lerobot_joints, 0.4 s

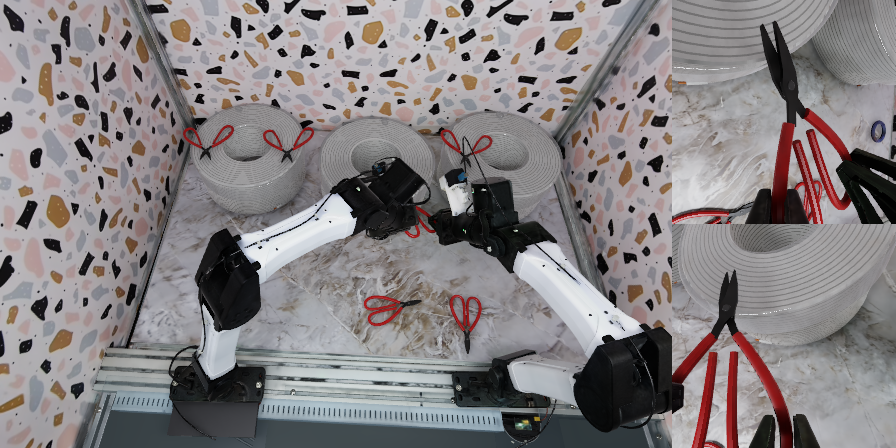R joints 16 72 52 -26 -13 5, 327 -168 187, 59 40 -70, 37 -91 -21, 10. L joints -53 111 102 -45 -4 -60, 319 -90 198, 41 -42 -81, 5 -87 48, 8. Camera -147 48 931, 52 1 -85, 2 -100 0
{"right_j1.pos": 16.3, "right_j2.pos": 71.9, "right_j3.pos": 52.1, "right_j4.pos": -26.2, "right_j5.pos": -13.2, "right_j6.pos": 5.3, "right_grip.pos": 10, "left_j1.pos": -52.8, "left_j2.pos": 111.0, "left_j3.pos": 101.7, "left_j4.pos": -44.7, "left_j5.pos": -4.1, "left_j6.pos": -60.1, "left_grip.pos": 9}

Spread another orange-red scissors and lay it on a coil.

{"right_j1.pos": 10.3, "right_j2.pos": 78.2, "right_j3.pos": 58.8, "right_j4.pos": -29.3, "right_j5.pos": -20.6, "right_j6.pos": -20.8, "right_grip.pos": 0, "left_j1.pos": -43.4, "left_j2.pos": 102.8, "left_j3.pos": 82.9, "left_j4.pos": -24.9, "left_j5.pos": 18.2, "left_j6.pos": -42.4, "left_grip.pos": 0}
